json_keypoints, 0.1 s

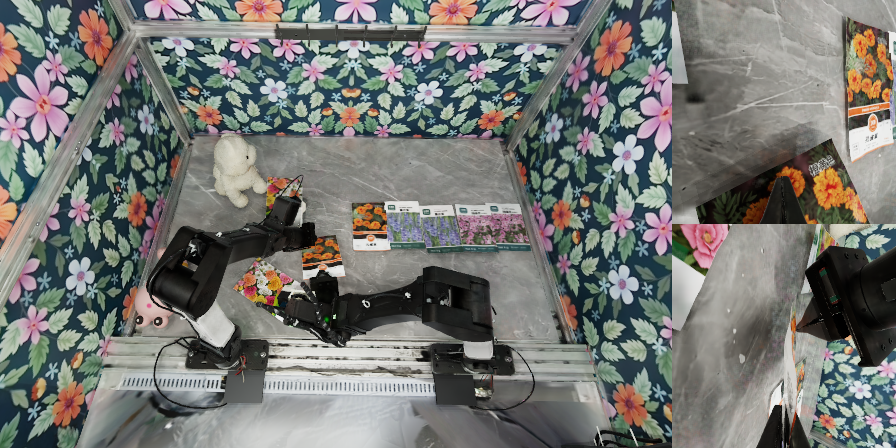R 191 74 83, 86 14 -49, 48 8 87, 4. L 319 104 42, 38 -50 -78, -5 -85 52, 0. Camera -150 37 948, 50 0 -87, 2 -100 0
{"right": {"points": [87.8, 57.5, 141.4, 185.4, 72.9, 72.3, 197.0, 74.8, 93.2]}, "left": {"points": [273.1, 163.5, 135.8, 318.1, 95.3, 47.4, 319.0, 112.3, 37.0]}}

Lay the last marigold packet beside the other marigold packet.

{"right": {"points": [94.6, 38.0, 172.3, 194.2, 51.1, 105.8, 203.6, 52.9, 123.3]}, "left": {"points": [281.8, 165.8, 179.2, 328.8, 96.4, 92.7, 329.9, 113.3, 82.1]}}
